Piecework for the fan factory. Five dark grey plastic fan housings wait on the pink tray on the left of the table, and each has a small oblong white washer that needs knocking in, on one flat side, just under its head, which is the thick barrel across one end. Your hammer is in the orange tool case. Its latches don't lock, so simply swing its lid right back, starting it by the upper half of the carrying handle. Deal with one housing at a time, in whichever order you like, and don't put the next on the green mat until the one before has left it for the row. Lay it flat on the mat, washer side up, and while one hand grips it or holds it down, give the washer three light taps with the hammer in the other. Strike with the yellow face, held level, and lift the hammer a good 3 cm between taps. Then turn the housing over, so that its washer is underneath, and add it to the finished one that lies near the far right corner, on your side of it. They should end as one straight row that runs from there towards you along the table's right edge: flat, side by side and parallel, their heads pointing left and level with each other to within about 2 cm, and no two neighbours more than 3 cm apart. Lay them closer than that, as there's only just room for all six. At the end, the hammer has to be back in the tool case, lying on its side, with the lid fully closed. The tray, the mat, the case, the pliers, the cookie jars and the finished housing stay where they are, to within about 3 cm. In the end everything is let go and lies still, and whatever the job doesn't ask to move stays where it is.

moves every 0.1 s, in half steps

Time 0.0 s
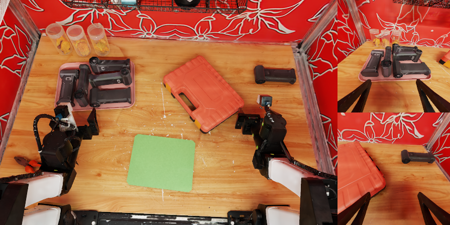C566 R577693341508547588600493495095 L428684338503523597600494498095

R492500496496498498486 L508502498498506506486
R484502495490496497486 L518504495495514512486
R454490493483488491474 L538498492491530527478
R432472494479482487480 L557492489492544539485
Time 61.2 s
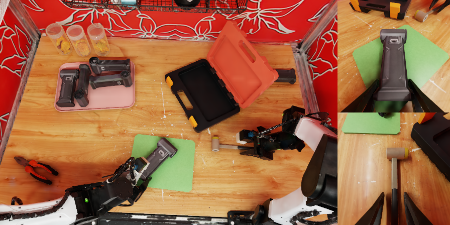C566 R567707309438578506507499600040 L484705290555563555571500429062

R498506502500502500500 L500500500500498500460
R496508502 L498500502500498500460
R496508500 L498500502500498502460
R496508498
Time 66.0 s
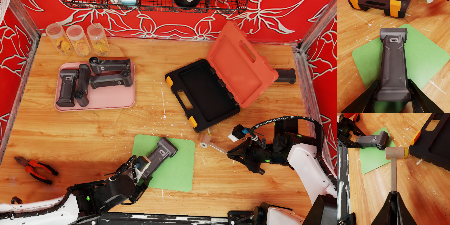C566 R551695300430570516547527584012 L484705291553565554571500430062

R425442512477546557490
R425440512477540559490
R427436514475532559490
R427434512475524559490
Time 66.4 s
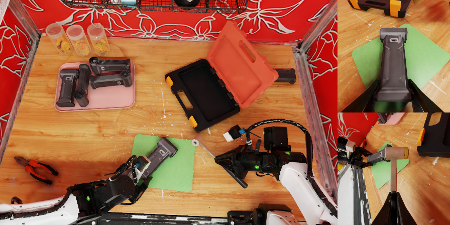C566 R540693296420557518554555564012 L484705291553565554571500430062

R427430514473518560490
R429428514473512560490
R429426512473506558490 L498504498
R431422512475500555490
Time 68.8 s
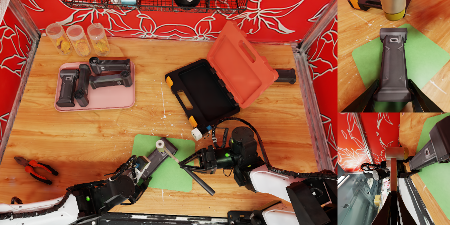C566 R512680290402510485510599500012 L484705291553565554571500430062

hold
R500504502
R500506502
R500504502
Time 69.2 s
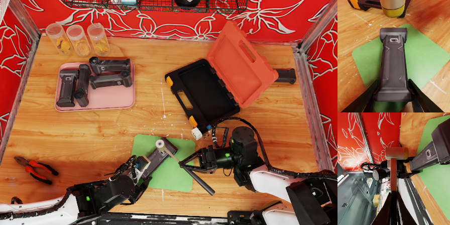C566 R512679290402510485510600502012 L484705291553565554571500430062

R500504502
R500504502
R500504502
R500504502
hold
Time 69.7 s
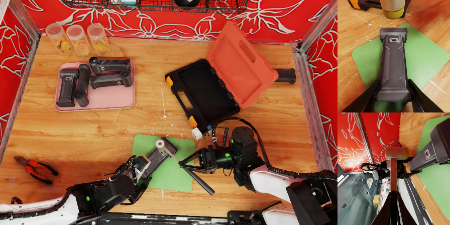C566 R512680290402510485510599501012 L484705291553565554571500430062

hold
hold
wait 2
R498498498
R498496496
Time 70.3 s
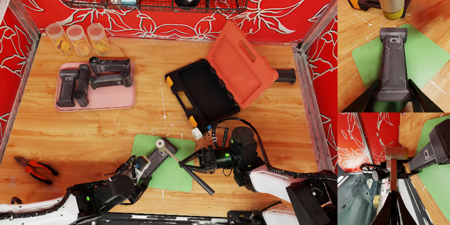C566 R512680290402511486511599501012 L484705291553565554571500430062

R496492494
R494488494502500502490
R496520498504500502490
R498552500504500504490
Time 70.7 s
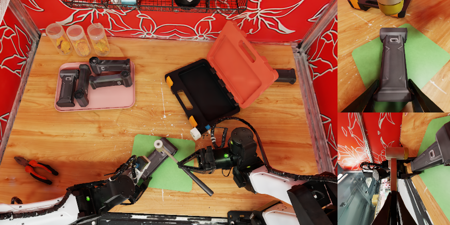C566 R511680290402510485510599504012 L484705291553565554571500430062

R502590500496502500490
R504606494494502498490
R504530494496502500490
R504464496494502498490
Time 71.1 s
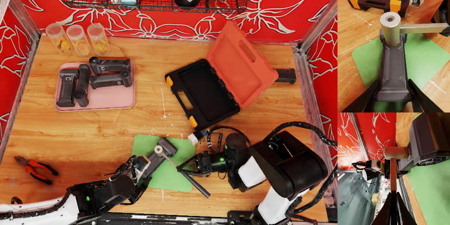C566 R511691289402510484510599503012 L484705291553565554571500430062

R504422496490506497490
R504402496496502498490
R502478500492502498490
R500552502488502495490
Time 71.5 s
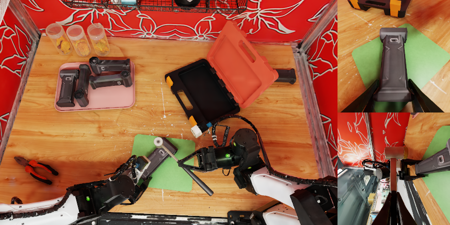C566 R511676290401508486506599513012 L484705291553565554571500430062

R502616498477502491490
R506628492477502491490
R506536492494502498490
R504464496496502500490
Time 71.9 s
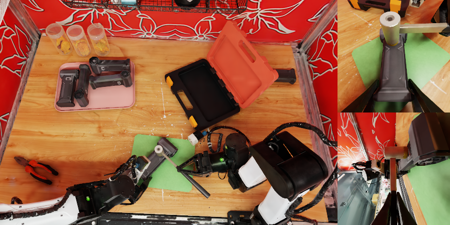C566 R511691289402510484510599503012 L484705291553565554571500430062

R504422496492504496490
R504402496494502498490
R502476498492502498490
R502552502488502497490
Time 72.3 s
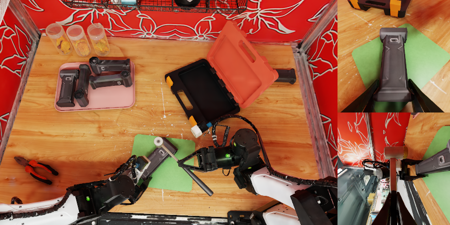C566 R511676290401507486506599513012 L484705291553565554571500430062

R502618500477502491490
R506628492477502491490
R506532494496502498490
R504458496498502500490
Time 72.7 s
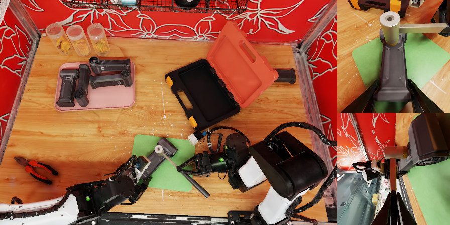C566 R511691289402510484510599503012 L484705291553565554571500430062

R504448496490504497490
R504462494490502497490
R506492502477508489490
R508496508475512483490
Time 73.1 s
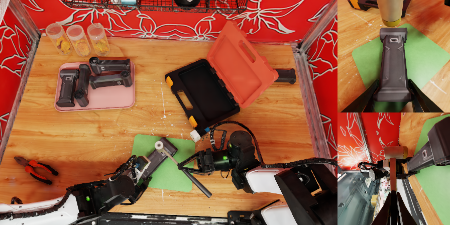C566 R511683289402511486510599504012 L484705291553565554571500430062

R513482519483520479490
R516480529487528477490
R522498535486536467490
R530516538484542459490
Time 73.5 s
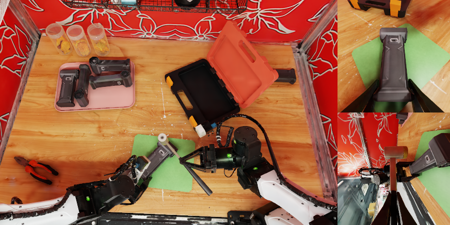C566 R512675292402519498519598503012 L484705291553565554571500430062

R541524544485546449490
R549524547491548442490
R563530547496552432490
R574536542500552424490
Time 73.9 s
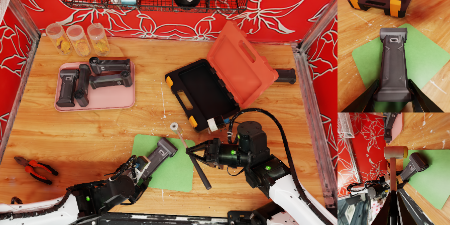C566 R517674298410539517539592497012 L484705291553565554571500430062

R586546535505550416490
R596550531509548411490
R604558526515542407490
R612560524519540405490
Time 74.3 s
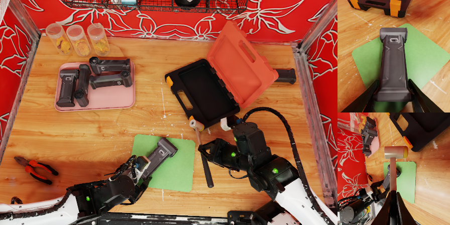C566 R529680302442571538574566490012 L484705291553565554571500430062

R617562521525534402490
R621558519529532402490
R623560517531528404490
R627570509531524406490
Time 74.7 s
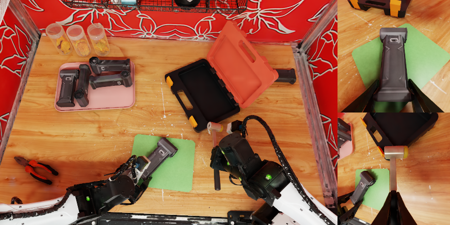C566 R541689302479583552595531490012 L484705291553565554571500430062

R616574501523520417490
R602564498520516429490
R572532506517514453490
R549508513516514471490
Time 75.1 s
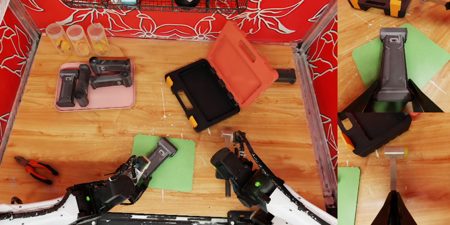C566 R551699299503583555599503489012 L484705291553565554571500430062

R533494518515512483490
R527496515511512487490
R525498511509510487490
R525500509507510488490
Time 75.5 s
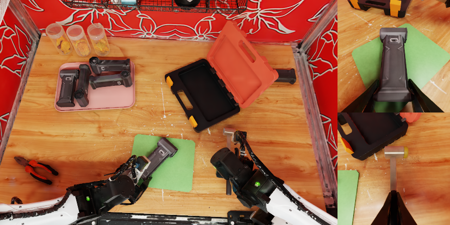C566 R552698300507581558599501487012 L484705291553565554571500430062

R522500507505510488490
R518502505504508492490
R514502503504506494490
R508500502
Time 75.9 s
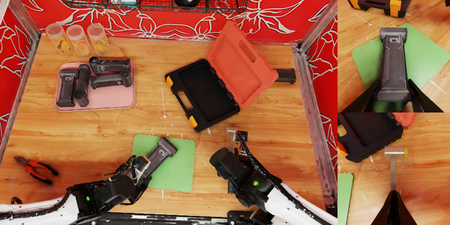C566 R554698301512579560599496485012 L484705291553565554571500430062

hold
hold
hold
hold
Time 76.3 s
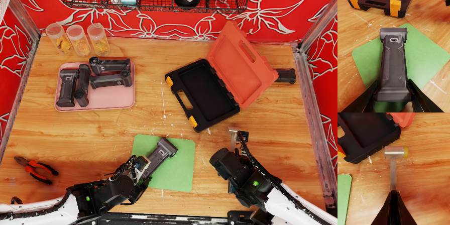C566 R555698301513579560599496484012 L484705291553565554571500430062

hold
R496508500 L496500498498500504490
R496516500500498502490 L494498498
R496534500 L494478496496500506490
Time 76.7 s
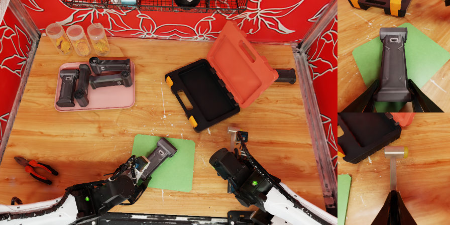C566 R555700301513579560599496483012 L483705290552566553571500430062

R498546500 L496458496494500504490
R498546500 L508430500484498499490
R496536502 L522406507475494489490
R490520505502498506490 L545392521459486476490
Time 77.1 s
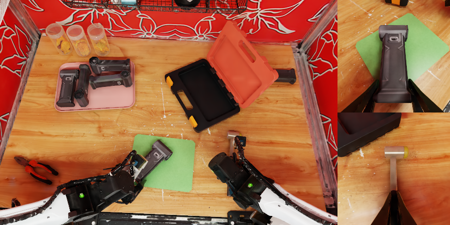C566 R556707300514579559598495483012 L480702288545578544572498431062

R490510507 L562384531448478463490
R492506504500498502524 L576384538437470455490
R496504500500498502524 L584386539433466452490
R500496496498498498520 L588390541431464450490
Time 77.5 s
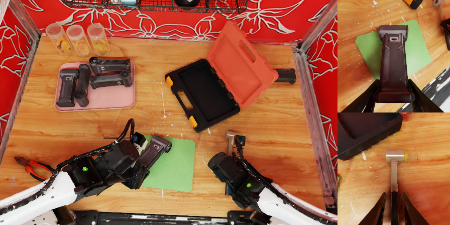C566 R555707302513577562598497483034 L483693293544587522583471452062

R503490490494496496500 L584392541431462450490
R497468488496490494510 L582396539431460452490
R489446489498482494510 L580398538429460454490
R467430490507464490516 L578398538429460456490
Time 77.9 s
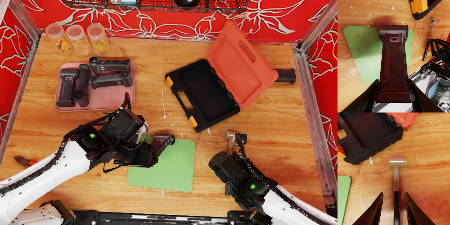C566 R553700303510574566599499486047 L488686299552586499585449489062

R455430488515448481511 L576400540430460458490
R441440485523432473516 L572400542430460460490
R431444488528424468511 L572402542428460460490
R423444490534418468515 L569402544428460460490
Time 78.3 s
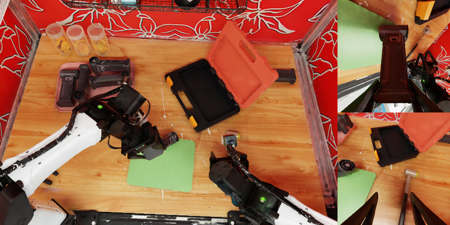C566 R543688301492562578598492516067 L494680302561576478578446532062

R415444493538414470509 L569400546430460460490
R413448491542410470505 L565402548438464461490
R405450487542406470500 L561402549448466461490
R399450484540406472500 L553412545466476464490
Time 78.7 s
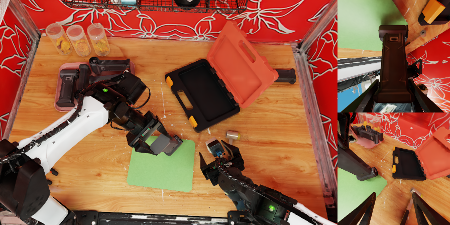C566 R532678301468546583584474547073 L498676305572561466565460565062

R397450482541406474500 L544422540480482467490
R415460483533420478500 L538432538496490470490
R429470482527432482500 L534438536506494472490
R445486479517450487500 L530442538515498473490
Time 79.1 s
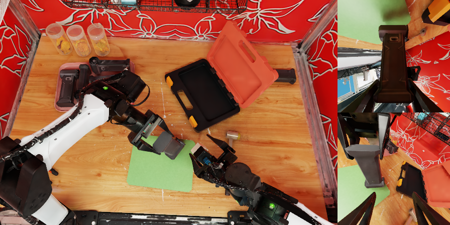C566 R524672301449538577564458564073 L500674304575555463560468573062

R459492480510464493500 L530446540519498475490
R469494482504474498500 L528448540521498475490
R475498483502478500500 L528448538521498475490
R477500485500480500500 L526454535519500477490
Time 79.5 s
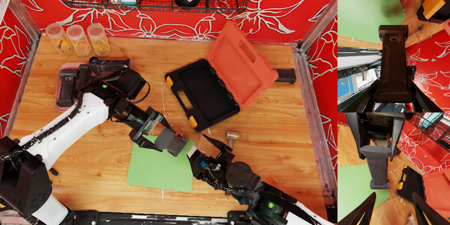C566 R522671300445537575559454566073 L501671307578552465557464573062

R479500485500482500500 L520464527517500481490
R483502487498486500500 L513478517511500487490
R487502491498490500500 L507492510508500494490
R492502494498494500500 L502496504
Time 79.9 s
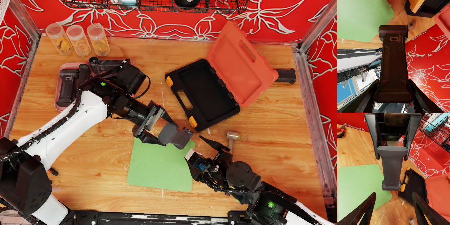C566 R520672298440537571555454570073 L504667309581549467555456571062

R496500496 L500498502
hold
hold
hold
R496496504502500506500
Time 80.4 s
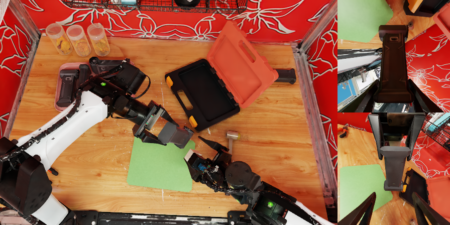C566 R519672298439537570554454571073 L504667310581549468555456571062

R490494509504498508500
R479498521507496514500
R472510530509494518500
R464524540507494516500
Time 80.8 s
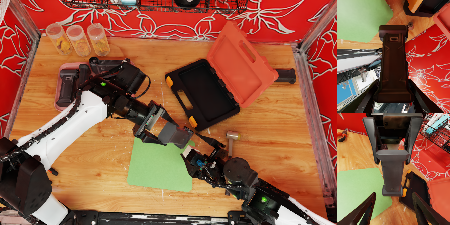C566 R517673302437534570555456571073 L504667310581549468555456571062

R456520543509494518500
R454506543511494517500
R456498541511496515500
R470488530511498513500
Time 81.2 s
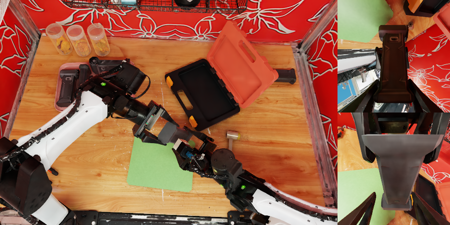C566 R511681308436534569555457572073 L504667310581549468555456571062

R477486523509498510500
R485476515509498510500
R489476511506500508500
R492480506504500506500
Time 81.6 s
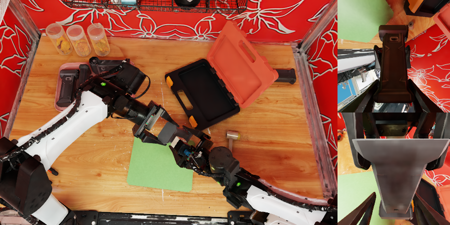C566 R509680310434530569555457572073 L504667310581549468555456571062

R494486506
R496490504
R496492504
R498494504
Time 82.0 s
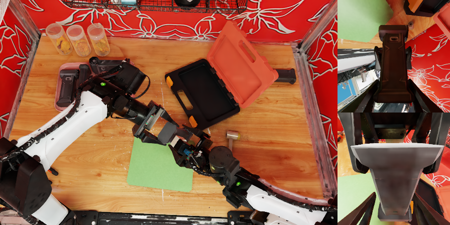C566 R508679310434529569556457571073 L504667309581549468555456571062

hold
hold
hold
hold
R500502500500500500460
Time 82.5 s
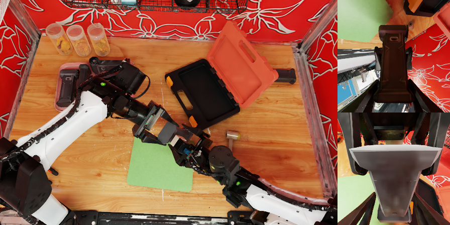C566 R508679311434529569556457571064 L504667309581549468555456571062

R500502500500500500460
R500500500500500500460
R500500498500500500460
R500500498500500500460
